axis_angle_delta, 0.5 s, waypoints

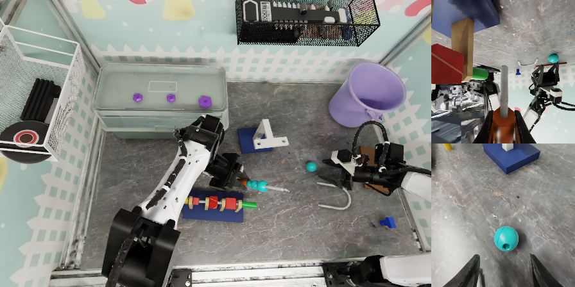R 330 -266 46, 34 70 -63, 89 -46 -4, 54. L 264 51 147, -31 -75 -58, 90 -43 8, 18. Camera 127 179 750, 40 -8 -91, -4 -100 7

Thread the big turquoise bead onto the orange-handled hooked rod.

right position: 1.0 1.7 -1.5; rotation: -0.93 0.29 -0.24 4.9; gripper: 5.5
left position: 0.0 0.0 0.0; rotation: 0.04 0.32 0.95 0.1; gripper: 0.0
